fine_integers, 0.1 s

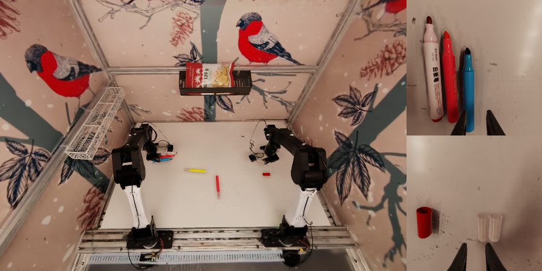R 380 -302 41, -1 -2 -100, 97 24 -1, 22. L 404 328 41, 1 -18 -98, -99 -14 2, 22. Camera -118 64 881, 64 0 -77, -1 -100 0
38017,-30234,4122,19330,24752,-296,2165,40435,32764,4062,22730,-19718,1844,2229

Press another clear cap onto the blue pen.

38057,-30146,3705,19253,24811,-160,2038,40708,32855,3877,22699,-19735,1853,2160
